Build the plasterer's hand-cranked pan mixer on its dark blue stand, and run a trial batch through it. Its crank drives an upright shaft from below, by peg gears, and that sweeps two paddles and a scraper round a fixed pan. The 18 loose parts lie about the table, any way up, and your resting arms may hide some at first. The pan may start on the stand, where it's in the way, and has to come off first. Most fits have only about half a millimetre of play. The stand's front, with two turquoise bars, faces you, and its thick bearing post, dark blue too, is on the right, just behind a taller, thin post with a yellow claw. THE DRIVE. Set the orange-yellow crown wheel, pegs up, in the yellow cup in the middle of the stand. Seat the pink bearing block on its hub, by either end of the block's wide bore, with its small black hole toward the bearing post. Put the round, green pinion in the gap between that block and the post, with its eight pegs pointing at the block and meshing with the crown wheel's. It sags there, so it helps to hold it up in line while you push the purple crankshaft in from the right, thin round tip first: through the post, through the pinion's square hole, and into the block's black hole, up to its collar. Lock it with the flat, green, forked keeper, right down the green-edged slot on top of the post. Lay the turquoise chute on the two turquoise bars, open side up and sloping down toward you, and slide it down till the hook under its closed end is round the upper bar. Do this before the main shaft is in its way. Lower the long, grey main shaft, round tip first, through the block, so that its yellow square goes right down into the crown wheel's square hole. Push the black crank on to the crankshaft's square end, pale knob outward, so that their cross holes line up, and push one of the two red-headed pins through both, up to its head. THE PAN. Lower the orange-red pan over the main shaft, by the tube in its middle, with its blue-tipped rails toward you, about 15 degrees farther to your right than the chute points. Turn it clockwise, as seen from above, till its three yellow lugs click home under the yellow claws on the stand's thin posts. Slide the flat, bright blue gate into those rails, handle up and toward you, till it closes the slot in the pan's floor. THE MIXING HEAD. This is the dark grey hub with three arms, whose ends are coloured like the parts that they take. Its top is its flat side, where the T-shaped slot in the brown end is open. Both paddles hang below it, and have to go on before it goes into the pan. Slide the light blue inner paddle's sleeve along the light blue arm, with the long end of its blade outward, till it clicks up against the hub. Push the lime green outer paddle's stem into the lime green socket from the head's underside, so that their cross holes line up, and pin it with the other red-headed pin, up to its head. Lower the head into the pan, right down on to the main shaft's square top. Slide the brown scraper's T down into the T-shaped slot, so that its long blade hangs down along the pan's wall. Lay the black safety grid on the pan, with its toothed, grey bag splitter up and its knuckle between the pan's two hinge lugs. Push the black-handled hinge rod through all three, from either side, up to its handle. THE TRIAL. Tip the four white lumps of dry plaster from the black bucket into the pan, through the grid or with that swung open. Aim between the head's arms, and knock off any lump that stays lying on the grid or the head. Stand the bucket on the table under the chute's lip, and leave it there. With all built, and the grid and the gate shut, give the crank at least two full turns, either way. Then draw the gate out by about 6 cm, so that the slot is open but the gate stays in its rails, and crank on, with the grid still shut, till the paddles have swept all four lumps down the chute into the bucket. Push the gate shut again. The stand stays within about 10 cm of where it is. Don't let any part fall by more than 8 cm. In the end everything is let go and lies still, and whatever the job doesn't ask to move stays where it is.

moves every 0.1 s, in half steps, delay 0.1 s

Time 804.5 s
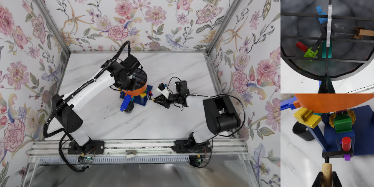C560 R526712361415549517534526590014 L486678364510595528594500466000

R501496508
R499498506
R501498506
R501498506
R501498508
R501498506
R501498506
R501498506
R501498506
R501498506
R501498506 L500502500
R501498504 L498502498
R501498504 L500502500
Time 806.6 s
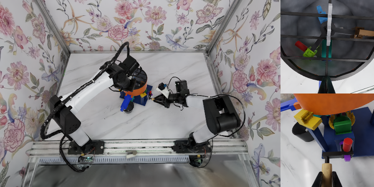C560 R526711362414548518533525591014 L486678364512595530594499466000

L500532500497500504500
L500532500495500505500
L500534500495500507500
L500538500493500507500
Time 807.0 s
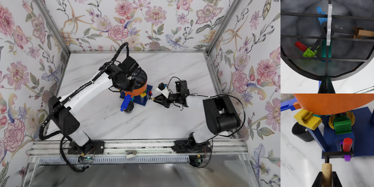C560 R526711362415549518534525591014 L486678364513594531594498466000

L500538500493500507500
L500540500493500507500
L500542500493500507500
L500544500493500507500
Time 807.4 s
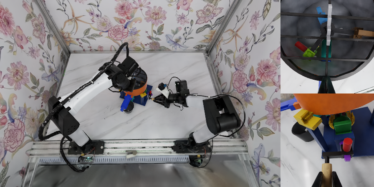C560 R526711362415549518534525591014 L486678364514594532594498466000

L500546500491500509500
L500546500491500509500
L500548500491500509500
L500550500491500509500
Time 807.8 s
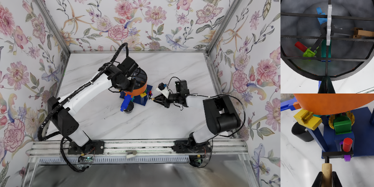C560 R526711362415549518534525591014 L486678364515593533594497466000

L500550500491500509500
L500552500489500510500
L500552500489500511500
R500496500 L500554500489500511500
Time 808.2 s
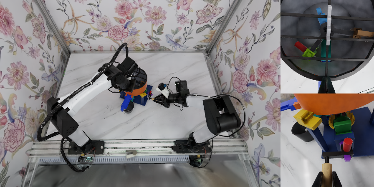C560 R526711362415549518534525591014 L486678364515593533594497466000

R500494502 L500554500489500511500
R501488504 L500556500489500511500
R501484504 L498556498487500512500
R501482504 L498556498487500512500
R503482508 L500558498487500512500
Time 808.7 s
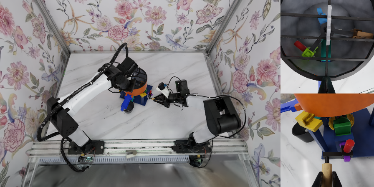C560 R526710362415549519534524591014 L486678364515593534594497466000

R503482510 L498558498487500512500
R504480512 L498558498487500512500
R503484510 L498560498487500512500
R505486509 L497560496487500512500
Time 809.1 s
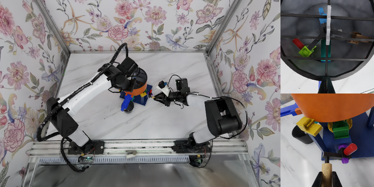C560 R526708364415549520535524591014 L486678365516593534594497466000

R505488507 L497560496485500512500
R505488509494496501490 L497562496485500512500
R505494505494496501490 L497562496486500514500
R502498502492496501490 L497562496486500514500
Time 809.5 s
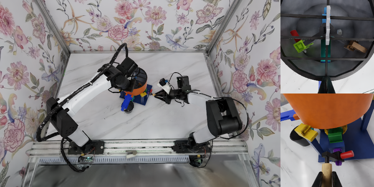C560 R527705366415549521536522591014 L486678365516592535594496466000

R499506492488492504490 L497562496486500514500
R499506492486490504490 L497564496486500514500
R499506490487490506490 L497564496486500514500
R496506488485490506490 L497564496486500514500
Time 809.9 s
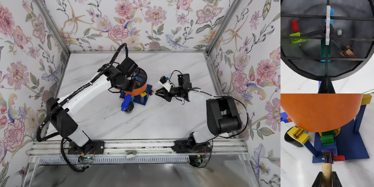C560 R529704370417550525538518591014 L486678365516592535594496466000

R496504488485490506490 L497564496486500514500
R499504492485490508490 L497564496486500514500
R498504488485492508490 L497564494486500514500
R499504490485492508490 L497564496486500514500
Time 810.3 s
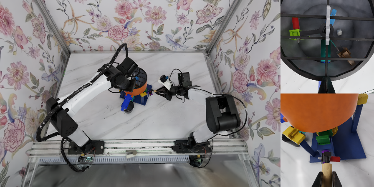C560 R529704372418551524538518591014 L486678365516592535594496466000

R497504490485490510490 L497564496486500514500
R499506494487492510490 L497564496486500514500
R499504492487492510490 L497564496486500514500
R499504490487492510490 L497566494486500514500
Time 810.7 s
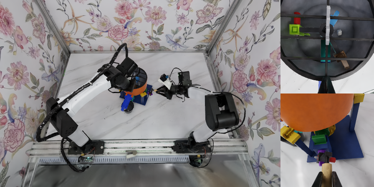C560 R530705374418552524538519591014 L487678365516592535594496466000

R499506494487492510490 L497566496486500514500
R500508498487492510490 L497566496484500514500
R499506494487492510490 L497566496484500514500
R499506494489492510490 L497566494484500514500
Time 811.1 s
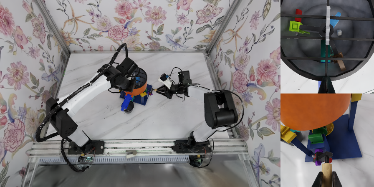C560 R530706375418552523537519591014 L487678365517592535594496466000

R499506496489492510490 L497566494484500514500
R500510498489492510490 L497566496484500514500
R499508496489494510490 L497566494484500514500
R499508496489494510490 L497566494484500514500
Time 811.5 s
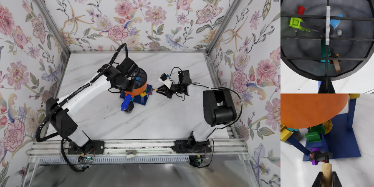C560 R531708376417552522537520591014 L487678365517592535594496466000

R499510496491494509490 L497566494484500514500
R500516498491494509490 L497566496484500514500
R500512498491496509490 L497566496484500514500
R499512496491496509490 L497566494484500514500
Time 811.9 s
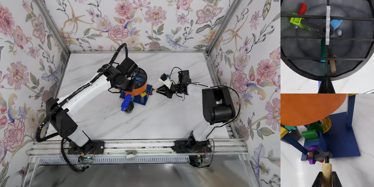C560 R531709377417552521536520591014 L487678365517592535594496466000

R499514496491496509490 L497568494484500514500
R499516496493496509490 L497568496484500514500
R499516496493496509490 L497568496484500514500
R497516494493496509490 L497568494484500514500
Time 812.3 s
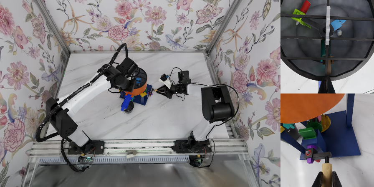C560 R531711377417552521536521591014 L487678365517592535594496466000

R499514494493496507490 L497568494484500514500
R497512494493496507490 L497568496484500514500
R499510494495496507490 L497568496484500514500
R499508494493498507490 L497568494484500514500
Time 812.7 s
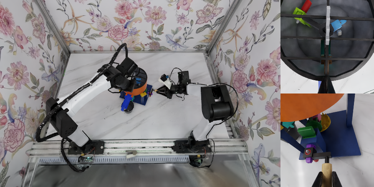C560 R531711378416551520535521591014 L487678365517592535594496466000

R497508492493498507490 L497568494484500514500
R499508492493498507490 L497568494484500514500
R499508492493498507490 L497568494484500514500
R499508492493498505490 L497568494484500514500
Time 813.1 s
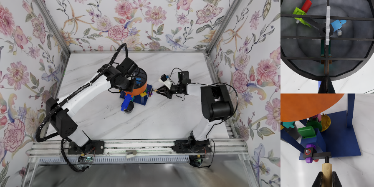C560 R531711378416550520535521591014 L487678365517592535594496466000

R499508492493498505490 L497568494484500514500
R499506492495498505490 L497568494484500514500
R499504492494498503490 L497566494484500514500
R499504492 L497568494484500514500
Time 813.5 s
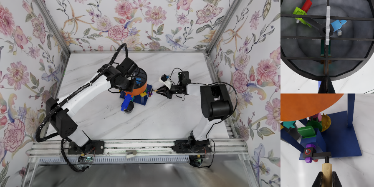C560 R531712378415549519534523591014 L487678365517592535594496466000

R499504492 L497566494484500514500
R499502492 L497566494484500514500
R499502492 L497566494484500514500
R503506492 L497566494484500514500
R504510487 L497566494484500514500
R504516487 L497566494484500514500
R504522487 L497566494484500514500
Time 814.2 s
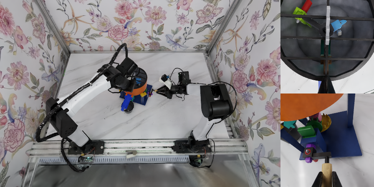C560 R531712378415549519533523591014 L487678365517592535594496466000

R502526486 L497566494484500514500
R502528484 L497566494484500514500
R502526482 L497566494484500514500
R500526482 L497566494484500514500
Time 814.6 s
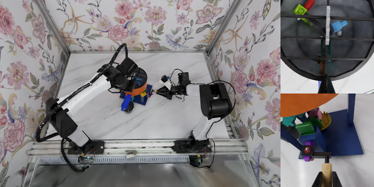C560 R531714377414548519533524591014 L487678365517592535594496466000

R500524482 L497566494484500514500
R497524478 L497566494484500514500
R497524476 L497568494484500514500
R496526472494500499490 L497568494484500514500
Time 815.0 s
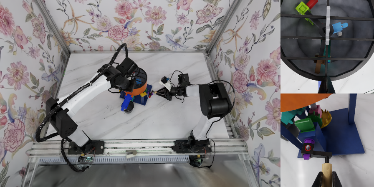C560 R531716377414547519533522592014 L487678365517592535594496466000

R497526474494500497490 L497568494484500514500
R496526470492500497490 L497568494484500514500
R494528469490500497490 L497566494484500514500
R495530464489500495490 L497566494484500514500
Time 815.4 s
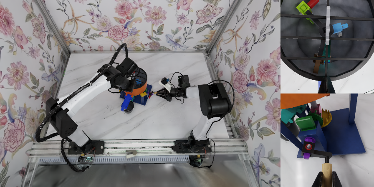C560 R531716376414546521533521592014 L487678365517592535594496466000

R495528464489500495490 L497566494484500514500
R495526462489500495490 L497566494484500514500
R493522461489500495490 L497566496484500514500
R493520459489498495490 L497566494484500514500
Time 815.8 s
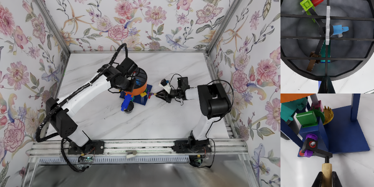C560 R530719374414547521534522591014 L487678365517592535594496466000

R495514464492498497490 L497566494484500514500
R496508468494500497490 L497568494484500514500
R496504468496500497490 L497566494484500514500
R495504464496500497490 L497566494484500514500
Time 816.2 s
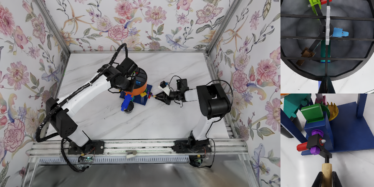C560 R529720371414547519533523591014 L487678365517592535594496466000

R498502470496500497490 L497566494484500514500
R498500472495502495490 L497566494484500514500
R497498474497502494490 L497566494484500514500
R496496470 L497568494484500514500
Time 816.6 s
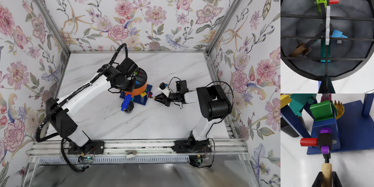C560 R528720368414547518533525591014 L487678365517592535594496466000

R499498476 L497566494484500514500
R499496478 L497568494484500514500
R499494478 L497568494484500514500
R497492476 L497568494484500514500
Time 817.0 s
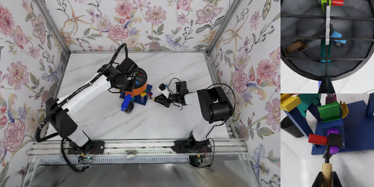C560 R528719366414547518533525591014 L487678365517592535594496466000

R499494480 L497566494484500514500
R500492482 L497566494484500514500
R500492482 L497566494484500514500
R500488482 L497566494484500514500
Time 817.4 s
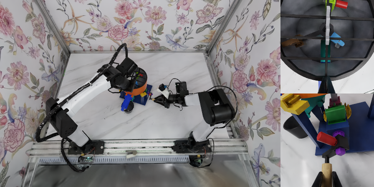C560 R527717364414547518533525591014 L487678365517592535594496466000

R502490484 L497566494484500514500
R502490486 L497566494484500514500
R502490488 L497566494484500514500
R502486488 L497566494484500514500
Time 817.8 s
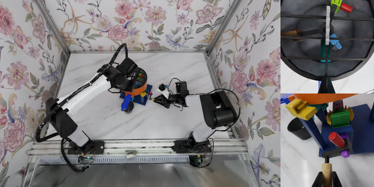C560 R526715363414547518533525591014 L487678365517592535594496466000

R502490488 L497566494484500514500
R503490490497502494490 L497566494484500514500
R503490492497502494490 L497566494484500514500
R503488494495502495490 L497566494484500514500
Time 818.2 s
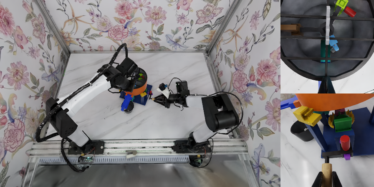C560 R526712362413546519532524591014 L487678365517592535594496466000

R503490494495502495490 L497568494484500514500
R503488494495502495490 L497566494484500514500
R503486496497502494490 L497568494484500514500
R503484496497502494490 L497566494484500514500
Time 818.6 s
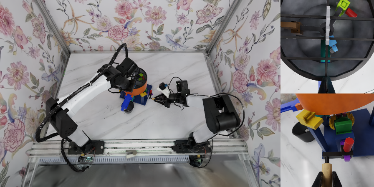C560 R526711362413547518532524591014 L487678365517592535594496466000

R504486497497502494490 L497566494484500514500
R504488497 L497566494484500514500
R504492497 L497566494484500514500
R504494497 L497566494484500514500
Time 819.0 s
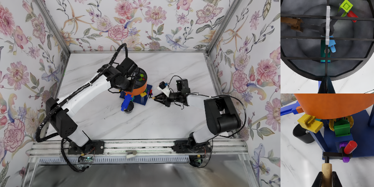C560 R526709363414547518533525591014 L487678365517592535594496466000

R504494497 L497566494484500514500
R504494497 L497566494484500514500
R504494497 L497566494484500514500
R504494497 L497566494484500514500
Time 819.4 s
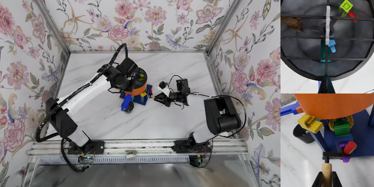C560 R526709363414548518533525591014 L487678365517592535594496466000

R501496496 L497566494484500514500
R501500494 L497568494484500514500
R501504494 L497568494484500514500
R501506492 L497568494484500514500
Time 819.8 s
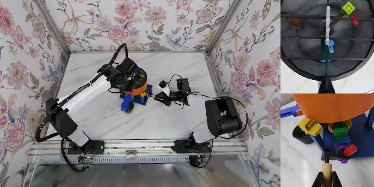C560 R527707363415548520534524591014 L487678365517592536594496466000

R501506492 L497568494484500514500
R501508492 L497568494484500514500
R499512492 L497568494484500514500
R497516490 L497566494484500514500
R496524488 L497566494484500514500
R496532486 L497566494484500514500
R498544488 L497566494484500514500
R499552490 L497566494484500514500
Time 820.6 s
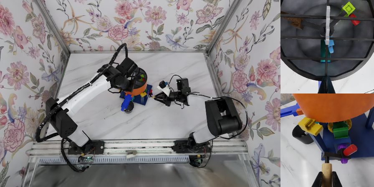C560 R527708363415548520534523591014 L487678365517592536594496466000

R501556496494500499490 L497566494484500514500
R503554504 L497566494484500514500
R503548510 L497566494484500514500
R506542515 L497566494484500514500
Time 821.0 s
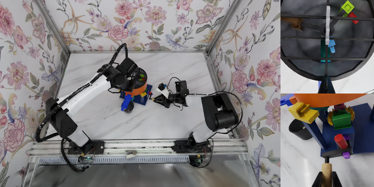C560 R526714363415549518534526591014 L487678365517592536594496466000

R509534519 L497566494484500514500
R509528521 L497566494484500514500
R506522517 L497566494484500514500
R506516515 L497568494484500514500
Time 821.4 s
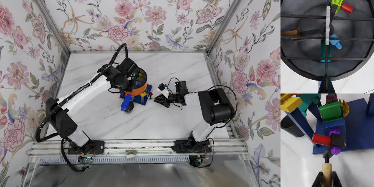C560 R528719366415550518535525590014 L487678365517592536594496466000

R506514513 L497568494484500514500
R506512515 L497568494484500514500
R504510512 L497568494484500514500
R503508510 L497568494484500514500
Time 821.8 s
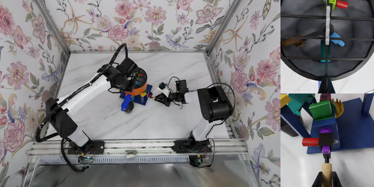C560 R529720368416550519535524591014 L487678365517592536594496466000

R503506508 L497566494484500514500
R503506504 L497566494484500514500
R500506502 L497566494484500514500
R500506498 L497566494484500514500
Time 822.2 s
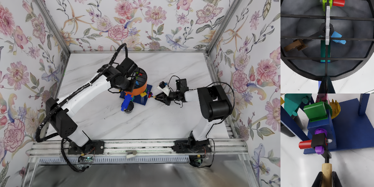C560 R529720370416550519535524591014 L487678365517592536594496466000

R500508498 L497566494484500514500
R500506498 L497568494484500514500
R500506498 L497566494484500514500
R500506500 L497566494484500514500
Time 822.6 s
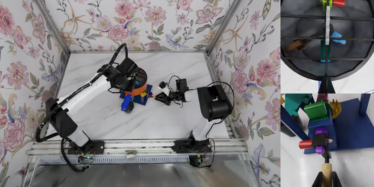C560 R529720370415550518534525591014 L487678365517592536594496466000

R500504500 L497566494484500514500
R500504500 L497566494484500514500
L497566494484500514500
L497566494484500514500
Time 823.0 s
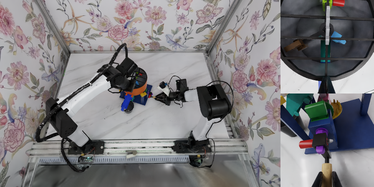C560 R529720370414549518533525591014 L487678365517592536594496466000

L497568494484500514500
L497568494484500514500
L497568494484500514500
L497568494484500514500
L497568494484500514500
L497566494484500514500
L497566494484500514500
L497566494484500514500
L497566494484500514500
L497566494484500514500
